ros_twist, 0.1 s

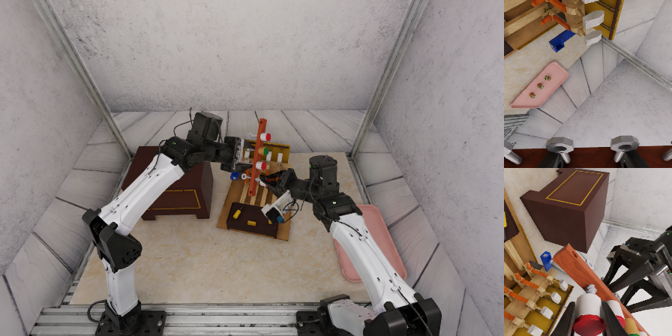R 315 -112 323, 50 80 -33, 2 37 93, 25. L 392 -66 353, 36 -78 -51, 69 -14 71, 49. Camera -129 -73 881, 67 1 -74, 0 -100 -1

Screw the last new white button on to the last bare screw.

right_twist: {linear: {x: 0.000, y: 0.011, z: -0.006}, angular: {x: 0.00, y: 0.00, z: 0.00}}
right_gripper: {position: 0.020}
left_twist: {linear: {x: 0.000, y: 0.000, z: 0.000}, angular: {x: 0.00, y: 0.00, z: 0.00}}
left_gripper: {position: 0.005}
